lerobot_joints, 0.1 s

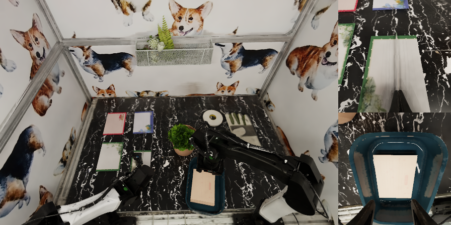R joints 46 89 70 -69 -1 59, 184 -100 123, -1 2 -100, -20 -98 -2, 54. L joints -47 58 16 -11 -32 -35, 222 198 54, 72 0 -69, -2 -100 -2, 2. Camera -121 66 894, 64 -1 -77, -2 -100 -1
{"right_j1.pos": 45.8, "right_j2.pos": 89.3, "right_j3.pos": 70.0, "right_j4.pos": -69.4, "right_j5.pos": -1.1, "right_j6.pos": 59.1, "right_grip.pos": 58, "left_j1.pos": -47.4, "left_j2.pos": 57.6, "left_j3.pos": 15.5, "left_j4.pos": -11.5, "left_j5.pos": -31.8, "left_j6.pos": -34.6, "left_grip.pos": 2}

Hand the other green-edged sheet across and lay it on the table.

{"right_j1.pos": 45.9, "right_j2.pos": 89.2, "right_j3.pos": 69.2, "right_j4.pos": -69.5, "right_j5.pos": -0.1, "right_j6.pos": 59.3, "right_grip.pos": 58, "left_j1.pos": -47.4, "left_j2.pos": 57.6, "left_j3.pos": 15.6, "left_j4.pos": -9.6, "left_j5.pos": -33.9, "left_j6.pos": -35.1, "left_grip.pos": 0}
